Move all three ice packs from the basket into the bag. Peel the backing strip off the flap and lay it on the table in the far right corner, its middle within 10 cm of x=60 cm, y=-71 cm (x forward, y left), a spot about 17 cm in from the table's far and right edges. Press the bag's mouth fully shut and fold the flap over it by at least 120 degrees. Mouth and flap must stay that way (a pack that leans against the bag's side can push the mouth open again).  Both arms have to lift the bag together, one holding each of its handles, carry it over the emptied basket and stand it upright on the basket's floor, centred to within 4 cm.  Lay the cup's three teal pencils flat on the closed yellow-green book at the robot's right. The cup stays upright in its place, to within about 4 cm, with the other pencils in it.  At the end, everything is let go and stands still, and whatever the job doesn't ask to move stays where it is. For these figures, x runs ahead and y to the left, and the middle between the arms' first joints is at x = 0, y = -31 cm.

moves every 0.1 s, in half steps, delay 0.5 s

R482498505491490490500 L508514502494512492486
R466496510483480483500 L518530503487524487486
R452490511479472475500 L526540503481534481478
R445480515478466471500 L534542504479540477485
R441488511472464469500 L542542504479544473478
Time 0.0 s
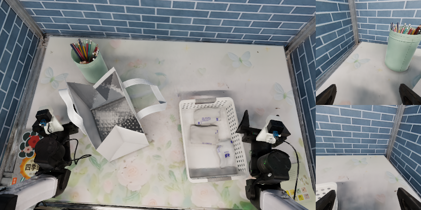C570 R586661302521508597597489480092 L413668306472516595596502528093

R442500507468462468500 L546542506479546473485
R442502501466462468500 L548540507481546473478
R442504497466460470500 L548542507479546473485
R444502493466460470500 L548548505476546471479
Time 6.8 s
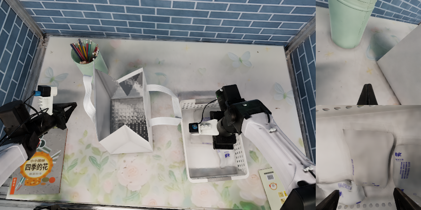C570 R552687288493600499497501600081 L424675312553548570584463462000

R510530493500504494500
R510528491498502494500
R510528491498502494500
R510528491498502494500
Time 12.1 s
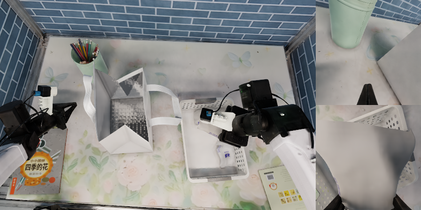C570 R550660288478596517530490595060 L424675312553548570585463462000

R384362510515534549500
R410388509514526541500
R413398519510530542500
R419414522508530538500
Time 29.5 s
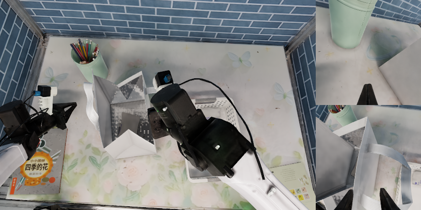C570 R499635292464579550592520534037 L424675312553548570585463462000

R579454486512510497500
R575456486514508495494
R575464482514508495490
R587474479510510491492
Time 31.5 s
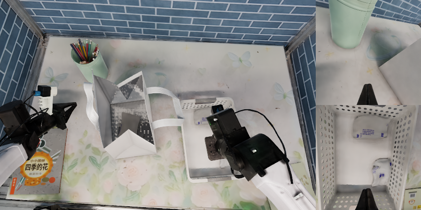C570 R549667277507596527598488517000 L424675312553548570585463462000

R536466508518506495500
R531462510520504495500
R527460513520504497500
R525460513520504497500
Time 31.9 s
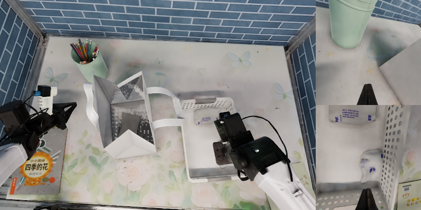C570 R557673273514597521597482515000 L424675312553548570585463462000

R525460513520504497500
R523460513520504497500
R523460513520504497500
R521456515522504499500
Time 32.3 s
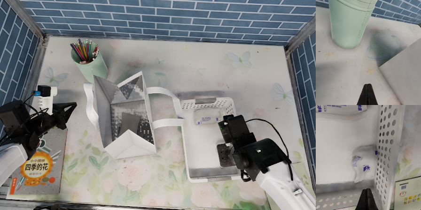C570 R562676271518597518597479513000 L424675312553548570585463462000

R517454517522504499500
R513452517522504501500
R509450520522502501500
R509450518522502501500
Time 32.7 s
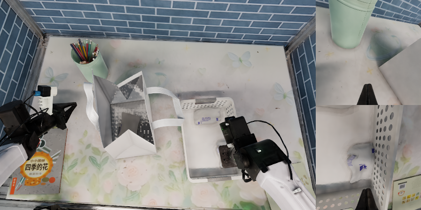C570 R564678270521596517596477513000 L424675312553548570585463462000

R509450518522502501500
R509450518522504501500
R507454516520504501500
R505462514516502501500
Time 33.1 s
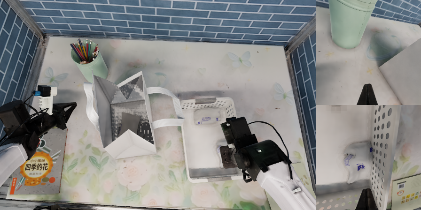C570 R565679270521596516596476513000 L424675312553548570585463462000

R501474512510502501500
R500486508
R500496502
hold
hold
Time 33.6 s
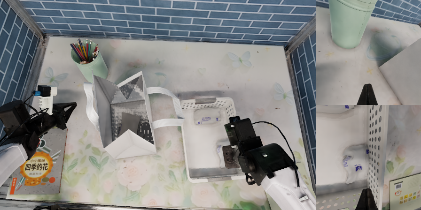C570 R566675271522595522596476510000 L424675312553548570585463462000

hold
R504530500
R510560503
R514586503
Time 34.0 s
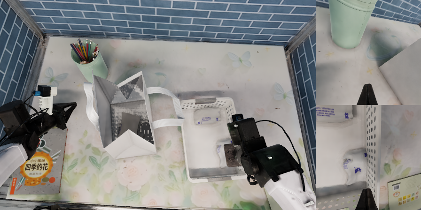C570 R566672272521594525597476509000 L424675312553548570585463462000

R516600505
R513600513
R507578518504496502500
R499562518504494504500
R495552518506494504500
R495548510502496504500
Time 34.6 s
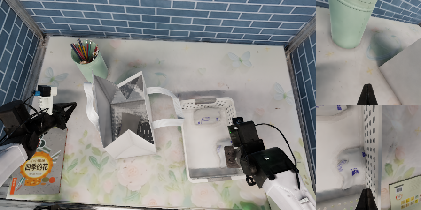C570 R569680271523594524597475507000 L424675312553548570585463462000

R496548502
R494534500498496502514
R492526498498496502506
R486520495498496502510
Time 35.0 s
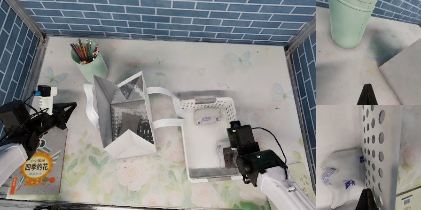C570 R572691272523594524596474508000 L424675312553548570585463462000

R481518491496496502506
R479518489496498502518
R477516487496498502513
R475516487494500502519
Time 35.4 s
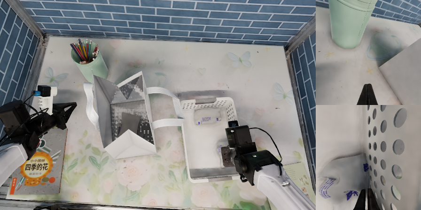C570 R571694274522594526596475508006 L424675312553548570585463462000

R477516487494500502512
R475514485494502502518
R477514485492502502512
R477514485492502504516
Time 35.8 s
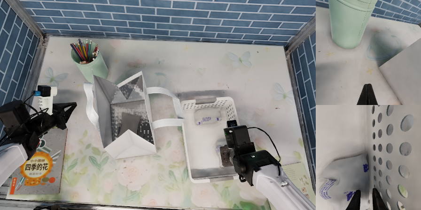C570 R570694274522593528596474509021 L424675312553548570585463462000

R479516485492502504510
R481512487492500504506
R485510487492500502500
R483478487492500502500
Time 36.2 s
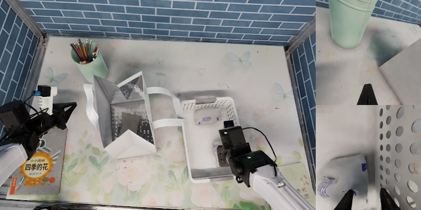C570 R567694274523593529596474509044 L424675312553548570585463462000

R479448485492500504500
R465436484485498517518
R453438478480498529518
R444456469470494538526
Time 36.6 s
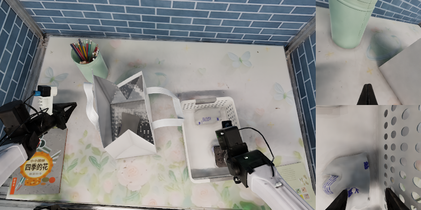C570 R565693274522593528596474508057 L424675312553548570585463462000

R438472459462492542517
R454490462468494532509
R470504468475494521500
R482516471481496511500
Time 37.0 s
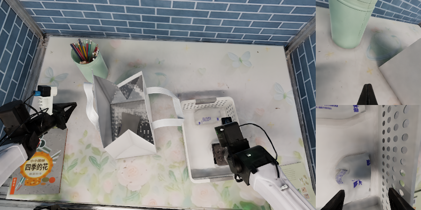C570 R562685275519594527597478510070 L424675312553548570585463462000

R489516479486496507500
R489514487490496505500
R489514491492496504500
R492512492492498502500
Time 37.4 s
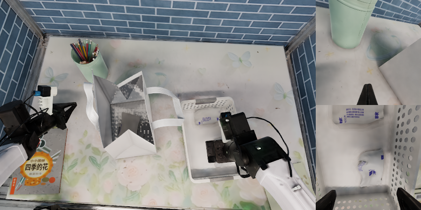C570 R555677274503598519599495512091 L424675312553548570585463462000

R496508494
R498504496
hold
hold
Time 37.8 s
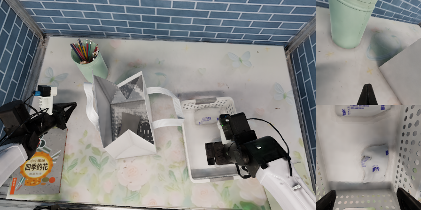C570 R554678271500599514599498513091 L424675312553548570585463462000

hold
R508520494498500498494
R515542487496500496494
R521562479494500494490
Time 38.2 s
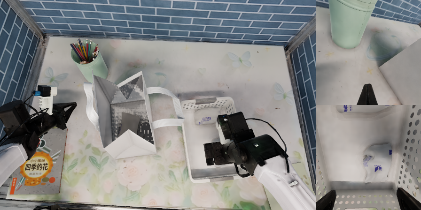C570 R553679271499599512599499514091 L424675312553548570585463462000

R525568479494500494494
R516544493
R514538499500500496493
R512536503502500496494
R516542497
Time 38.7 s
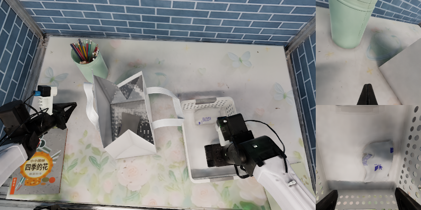C570 R554682269500600509599499514084 L424675312553548570585463462000

R514532495
R510526501
R506522506
R506524506
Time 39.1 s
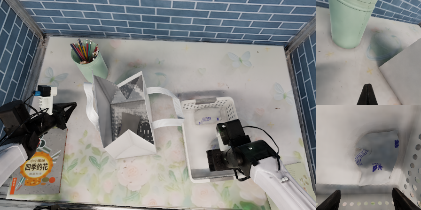C570 R557690266501600505599498515075 L424675312553548570585463462000

R506526502
R506524502
R506522502
R506514502
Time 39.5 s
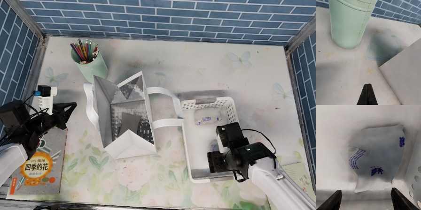C570 R558694265502600504599498515074 L424675312553548570585463462000

R506510502
R506508502
R506508502
R510508501500500496494
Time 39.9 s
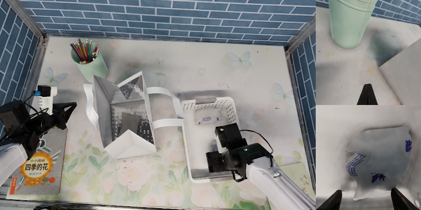C570 R558697265502600505599498515074 L424675312553548570585463462000

R514506503500500498494
R512506501500500498489
R508504500500500498489
R504504500500500498489
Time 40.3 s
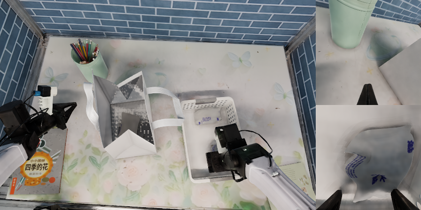C570 R558698265502600505599498515074 L424675312553548570585463462000

R500502498500500500489
R498502498500500502489
R498502498500500500489
R500502498500500500489
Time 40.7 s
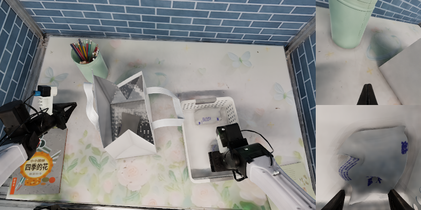C570 R559699265503600505599496514062 L424675312553548570585463462000

R500502498500500500489
R504502498500500498492
R504502500
R506502500
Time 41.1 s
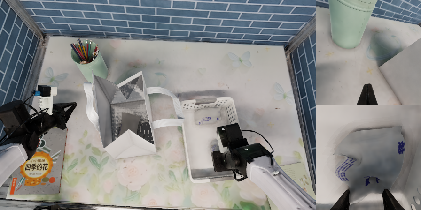C570 R560699265503600505599496514046 L424675312553548570585463462000

R506502500
R510474501
R514444503504500494507
R535438522517500483504
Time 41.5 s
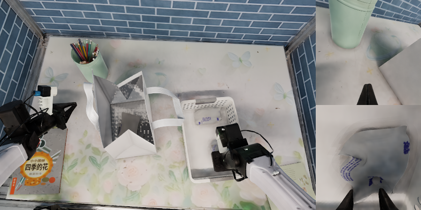C570 R559699265502600505599498514036 L424675312553548570585463462000

R554440541529502474500
R569456552536502468504
R575468558538502466500
R560498545531500474504
R544518532521500483500
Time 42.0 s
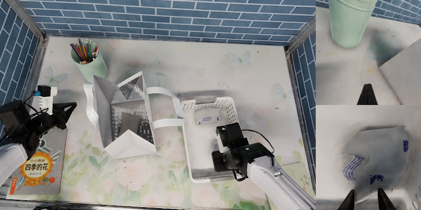C570 R559696265502600505599497515033 L424675312553548570585463462000

R523524523515500489504
R513522523512500493500
R509514520510500493504
R507506518508500494500
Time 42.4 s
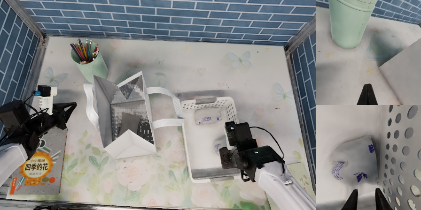C570 R568693271515597518598482512026 L424675312553548570585463462000

R503500514506500494505
R497498512506502494500
R493498510506502494514
R491496511506504496511
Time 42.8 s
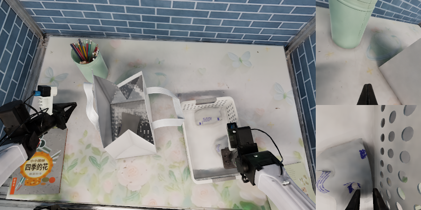C570 R571697272518596523597479513018 L424675312553548570585463462000

R482496509504504500516
R474496507502502504511
R470496506502502504520
R472500501500502506514
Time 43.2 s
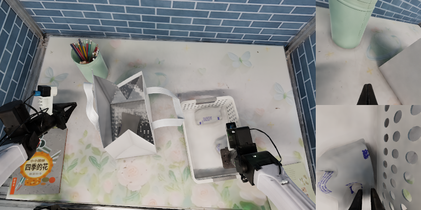C570 R571697272520595524596477513016 L424675312553548570585463462000

R472502499498500506519
R474504495496500504512
R478502495496500504507
R484500493
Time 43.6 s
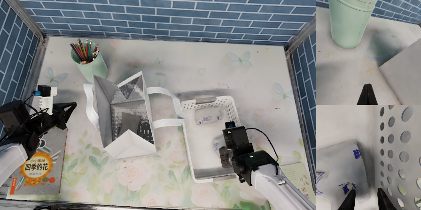C570 R570696273523594526596473511036 L424675312553548570585463462000

R479466491494500506500
R473434489494500506500
R449422489491498517518
R439426487489500525518
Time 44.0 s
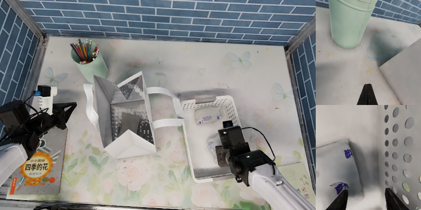C570 R568695274523593528596473510056 L424675312553548570585463462000

R439442483485502527509
R457462478485504519500
R461470478487504517518
R463476482487504517518
